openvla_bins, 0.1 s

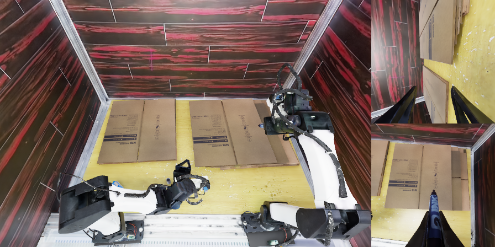R 331 10 733, -4 6 100, 100 -8 5, 18. L 6 196 809, 28 -47 84, 1 87 49, 64. Camera 874, -1 -61 -79

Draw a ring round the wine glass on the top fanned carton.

127 129 126 128 128 128 0 128 128 128 128 128 128 178
